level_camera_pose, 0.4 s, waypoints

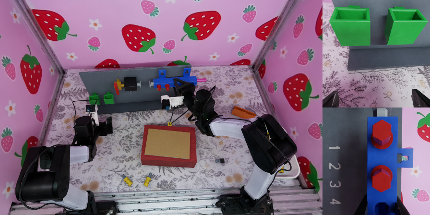R 70 662 558, -50 3 86, 0 -100 3, 30. L -280 811 459, 1 51 86, 100 -4 2, 93. Camera 874, 1 84 55, 100 -1 0
R518666390450503586500400503030 L430703365501551586600496502093

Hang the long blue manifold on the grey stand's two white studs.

R517667390449503586500400503000
